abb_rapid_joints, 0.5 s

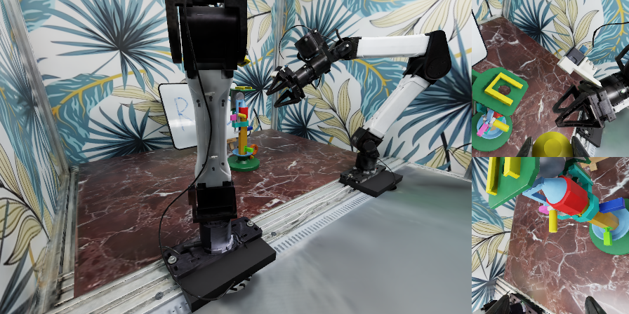R joints 45 60 60 -35 -6 53, 224 -55 275, 47 65 -60, 11 -72 -69, 58. L joints -24 77 96 -55 45 -1, 258 58 407, 22 -87 -44, -79 -42 44, 28. Camera -301 462 349, 77 -53 -36, -57 -82 0
T_ROB_R: MoveAbsJ [45.5,60.4,59.9,-35.4,-6.0,52.9], vmax, fine, tool0;
T_ROB_R: g_MoveTo 58.3;
T_ROB_L: MoveAbsJ [-24.4,77.4,96.0,-55.0,44.6,-1.5], vmax, fine, tool0;
T_ROB_L: g_MoveTo 28.3;

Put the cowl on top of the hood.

T_ROB_R: MoveAbsJ [45.5,60.5,59.9,-35.4,-6.0,52.9], vmax, fine, tool0;
T_ROB_R: g_MoveTo 57.5;
T_ROB_L: MoveAbsJ [-30.7,81.5,76.7,-15.1,48.1,17.6], vmax, fine, tool0;
T_ROB_L: g_MoveTo 0.0;
